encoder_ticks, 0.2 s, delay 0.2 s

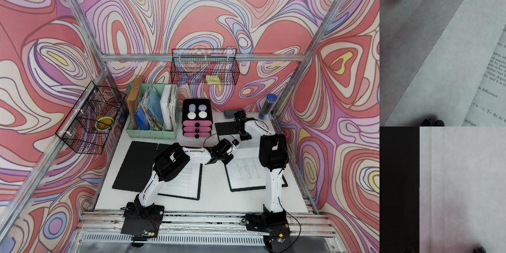R joints 13 131 102 -45 26 93, 505 -263 32, 35 -37 -86, -94 -16 -31, 43. L joints -52 125 81 1 0 0, 347 -145 35, 45 -58 -69, -79 -61 -1, 2. Camera -143 38 891, 63 8 -77, 9 -100 -2
2196,3540,3213,1538,2341,3109,43,1458,3474,2972,2061,2052,2053,2

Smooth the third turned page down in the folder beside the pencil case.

2199,3551,3209,1537,2331,3109,44,1454,3485,2972,2064,2048,2050,2
